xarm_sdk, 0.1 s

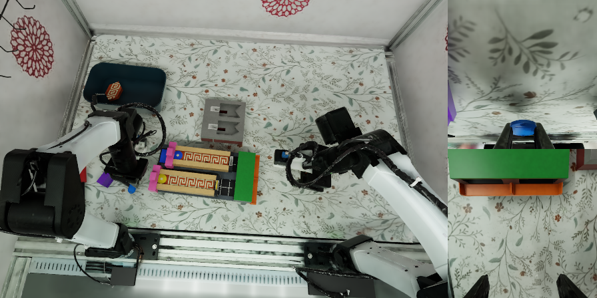R 210 -163 132, 3 33 -94, 100 -7 0, 67. L 175 305 34, -38 5 -92, -12 -99 0, 21. Camera 25 37 800, 34 0 -94, 5 -100 2
right.set_servo_cartesian([210.2, -163.5, 131.6, 179.8, -19.2, 85.9])
right.set_gripper_position(613)
left.set_servo_cartesian([174.9, 305.0, 33.8, -180.0, 22.6, -7.0])
left.set_gripper_position(190)

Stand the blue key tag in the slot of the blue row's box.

right.set_servo_cartesian([210.2, -163.5, 131.6, 179.8, -19.4, 86.0])
right.set_gripper_position(607)
left.set_servo_cartesian([176.0, 302.1, 53.2, -180.7, 21.8, -8.2])
left.set_gripper_position(56)
